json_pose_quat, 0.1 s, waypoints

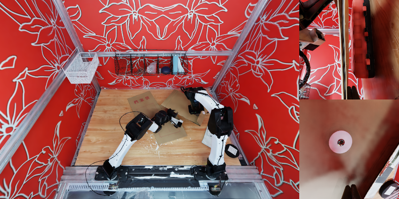R 372 -293 106, -7 -38 -92, -8 -92 38, 0. L 421 -156 81, 56 -83 -3, -3 2 -100, 3. Camera -130 65 881, 65 0 -76, 0 -100 -1
{"right": {"position": [0.372, -0.293, 0.106], "rotation": [0.194, 0.980, -0.047, -0.026], "gripper": 0.000}, "left": {"position": [0.421, -0.156, 0.081], "rotation": [0.197, -0.214, 0.686, -0.667], "gripper": 0.003}}

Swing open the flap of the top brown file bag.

{"right": {"position": [0.358, -0.310, 0.121], "rotation": [0.194, 0.980, -0.048, -0.020]}, "left": {"position": [0.422, -0.156, 0.083], "rotation": [0.197, -0.214, 0.684, -0.669], "gripper": 0.000}}
